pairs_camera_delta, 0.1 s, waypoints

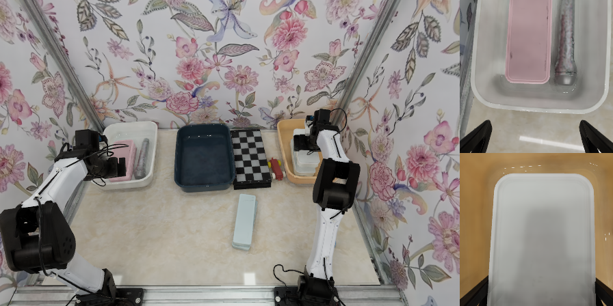R 333 -29 1073, 1 17 99, 100 1 -2, 88. L -436 68 901, -9 20 98, 99 -13 12, 92. Camera 888, 1 -64 -77

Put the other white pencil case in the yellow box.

R: position x=+0 y=+20 z=+22 rotation rx=-1.7 ry=-0.1 rz=+1.1 grip=-41 | L: position x=-1 y=+1 z=+0 rotation rx=-0.1 ry=+0.1 rz=-0.2 grip=+1
